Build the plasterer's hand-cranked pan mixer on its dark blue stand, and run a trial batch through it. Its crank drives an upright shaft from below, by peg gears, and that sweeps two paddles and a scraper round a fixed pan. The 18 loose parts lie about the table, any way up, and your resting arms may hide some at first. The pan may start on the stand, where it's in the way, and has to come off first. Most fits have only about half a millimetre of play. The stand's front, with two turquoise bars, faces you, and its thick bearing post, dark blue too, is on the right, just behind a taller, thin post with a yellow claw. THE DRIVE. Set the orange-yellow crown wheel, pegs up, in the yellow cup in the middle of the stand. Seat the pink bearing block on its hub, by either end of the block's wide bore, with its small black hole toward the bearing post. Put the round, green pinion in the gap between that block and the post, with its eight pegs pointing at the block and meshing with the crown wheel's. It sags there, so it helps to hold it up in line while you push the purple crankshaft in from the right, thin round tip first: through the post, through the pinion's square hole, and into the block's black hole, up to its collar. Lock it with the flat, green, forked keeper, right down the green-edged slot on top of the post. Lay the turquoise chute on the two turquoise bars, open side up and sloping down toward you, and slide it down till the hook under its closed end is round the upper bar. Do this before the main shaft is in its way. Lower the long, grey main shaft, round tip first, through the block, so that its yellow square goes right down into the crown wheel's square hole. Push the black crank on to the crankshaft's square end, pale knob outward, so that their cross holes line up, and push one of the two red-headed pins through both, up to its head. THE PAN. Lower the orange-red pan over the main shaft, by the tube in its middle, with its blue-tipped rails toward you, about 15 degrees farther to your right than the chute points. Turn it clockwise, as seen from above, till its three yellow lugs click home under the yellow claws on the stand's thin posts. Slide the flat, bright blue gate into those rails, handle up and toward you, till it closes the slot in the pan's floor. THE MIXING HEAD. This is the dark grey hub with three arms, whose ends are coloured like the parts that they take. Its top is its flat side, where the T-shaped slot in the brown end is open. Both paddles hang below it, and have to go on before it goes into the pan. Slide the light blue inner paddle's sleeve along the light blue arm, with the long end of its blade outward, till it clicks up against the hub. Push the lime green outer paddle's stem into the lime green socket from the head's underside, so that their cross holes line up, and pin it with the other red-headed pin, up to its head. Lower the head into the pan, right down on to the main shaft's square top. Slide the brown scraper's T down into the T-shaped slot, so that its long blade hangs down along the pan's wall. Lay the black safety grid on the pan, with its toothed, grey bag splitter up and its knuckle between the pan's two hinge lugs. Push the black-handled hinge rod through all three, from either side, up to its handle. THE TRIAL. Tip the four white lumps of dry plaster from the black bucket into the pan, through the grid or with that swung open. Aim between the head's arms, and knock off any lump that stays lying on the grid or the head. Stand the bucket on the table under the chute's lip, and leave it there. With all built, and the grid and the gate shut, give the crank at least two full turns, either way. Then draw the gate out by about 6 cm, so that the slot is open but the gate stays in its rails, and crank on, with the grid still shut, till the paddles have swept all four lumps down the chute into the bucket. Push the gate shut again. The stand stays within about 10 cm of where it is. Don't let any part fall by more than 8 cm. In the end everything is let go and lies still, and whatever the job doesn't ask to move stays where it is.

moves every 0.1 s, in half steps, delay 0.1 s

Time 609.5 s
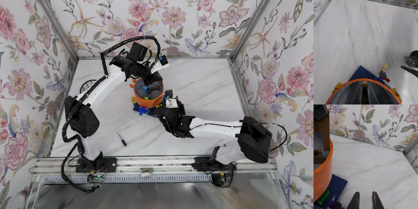C560 R527682367516526595595468493017 L509666385568569522528503404007

L501552504493498505494
L500550502493498505494
L499548504495498505494
L497546506495498505494
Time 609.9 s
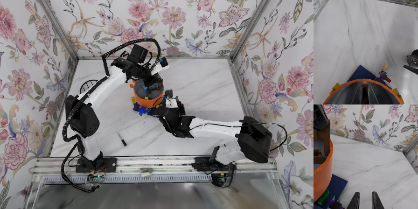C560 R527682367516526595595468493017 L509670385568570522528503404007

L495542507495498505494
L495536507494498503494
L497534504494498503494
L497532504494498503494
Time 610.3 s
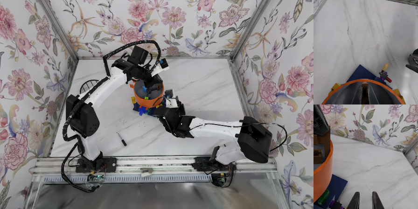C560 R527682367516526595595468493017 L509672386568570522528503404007

L498528502494498503494
L496528503494498503494
L498528502494498503494
L498524502496498503494
